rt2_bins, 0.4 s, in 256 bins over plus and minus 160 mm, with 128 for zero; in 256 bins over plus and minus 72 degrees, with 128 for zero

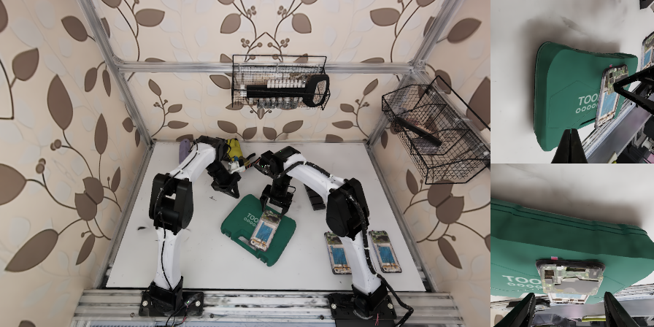R 292 -31 95, -33 16 -93, -41 -91 -1, 65. L 345 106 125, -25 -49 -83, -37 -75 55, 0. Camera -135 62 899, 63 1 -77, 1 -100 -1

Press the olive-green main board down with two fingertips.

0 117 119 126 148 99 119 207 113 95 119 128 128 127 255
